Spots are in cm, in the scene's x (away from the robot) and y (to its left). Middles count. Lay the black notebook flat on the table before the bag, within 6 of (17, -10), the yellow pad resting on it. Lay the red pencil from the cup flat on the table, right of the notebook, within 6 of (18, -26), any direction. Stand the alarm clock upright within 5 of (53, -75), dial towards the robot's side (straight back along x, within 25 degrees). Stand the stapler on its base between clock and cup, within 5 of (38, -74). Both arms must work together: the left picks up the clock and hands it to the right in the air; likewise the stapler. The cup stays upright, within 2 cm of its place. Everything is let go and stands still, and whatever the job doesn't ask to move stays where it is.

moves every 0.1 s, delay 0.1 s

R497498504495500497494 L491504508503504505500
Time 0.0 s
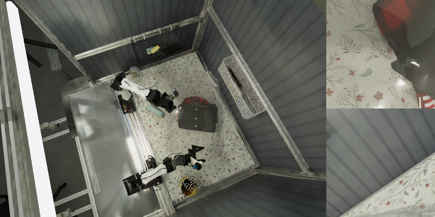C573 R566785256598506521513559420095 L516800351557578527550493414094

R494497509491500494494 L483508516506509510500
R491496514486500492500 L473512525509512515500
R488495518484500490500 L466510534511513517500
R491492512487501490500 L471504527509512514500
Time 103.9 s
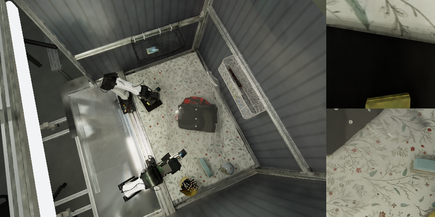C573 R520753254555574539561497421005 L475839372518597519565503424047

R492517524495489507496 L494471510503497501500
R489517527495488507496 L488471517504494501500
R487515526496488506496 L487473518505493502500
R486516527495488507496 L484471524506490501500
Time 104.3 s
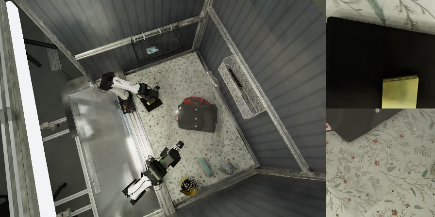C573 R516759265540580544575498434005 L472831375515596522568506427047

R485516527494488507496 L481471528507488502500
R484516528494488507496 L480471529507487501500
R482517529493488506496 L480471528507488501500
R481517530492487506496 L480472526506488500500
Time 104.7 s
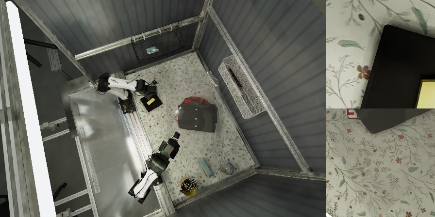C573 R512763274529585544584500445005 L468825381511595528575510434047

R481517530492487506496 L482474524506489500500
R482519530491489505496 L487476519505491499500
R481518531492489504496 L491479515504493499500
R480518533493488503496 L493481514504494498500
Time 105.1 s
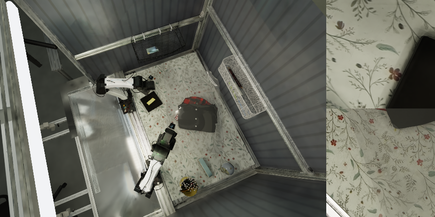C573 R505770286516590540592501461005 L463818388507594533582514444047

R487513523495492502496 L496485511504496497500
R488514523495493501496 L498488508503497497500
R486515525495492501496 L500490506502499498500
R481520530493489501496 L501491505502499498500
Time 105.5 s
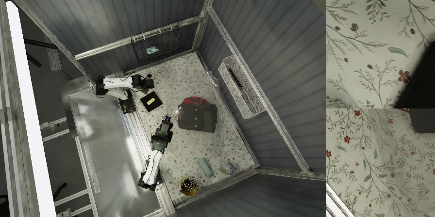C573 R500775295510593536596501471005 L461816390506594535584514447047

R486518525494492501496 L502491504502499498500
R486518525494492501496 L503492504502500497500
R484517525495492500496 L503493504
R480521528494490500496 L501496503
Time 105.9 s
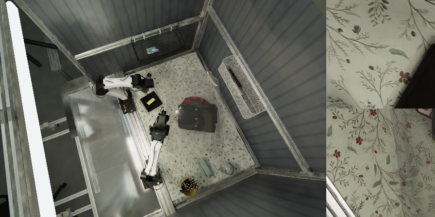C573 R496781303506595531598501479005 L461815390507593535584514448047

R484518523495492500496 L501497502
R485518523496492500496
R484518524497491500496
R480522528496490500496
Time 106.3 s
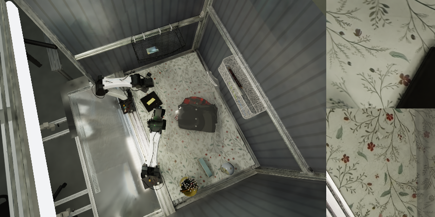C573 R490789312502596526599501488005 L461814391508593536584513448047

R484518523496491500496
R488524518497493500496
R490529513499495500496
R492527508499496500496
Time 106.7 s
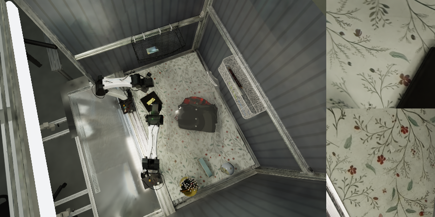C573 R486796320501597525600500495005 L461814391508593536584513448047

R493533511497496500496
R495534518497497500496
R496538526497498500496
R496542529496498500496
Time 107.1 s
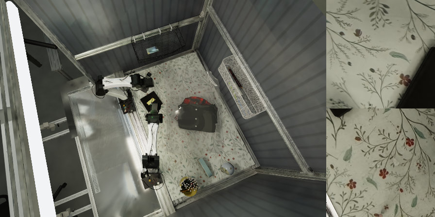C573 R485804325501597526600500497005 L461814391508593536584513448047

R496533519495498501496
R496539519494499501496
R496543519494499501496
R496538512493499500496
